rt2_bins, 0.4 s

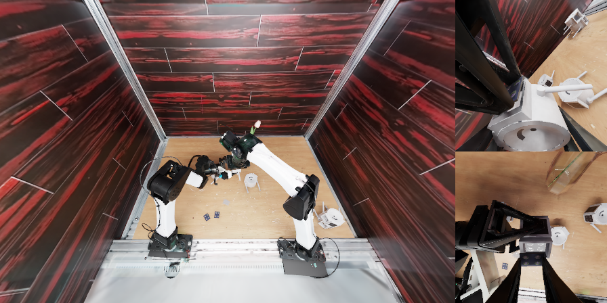R 325 6 203, 28 7 -96, 18 -98 -2, 32. L 359 7 150, 21 -98 0, -57 -12 -82, 72. Camera -58 26 795, 63 4 -78, 5 -100 -1

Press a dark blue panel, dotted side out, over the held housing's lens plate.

0 130 128 125 129 128 129 187 127 128 128 128 128 127 171
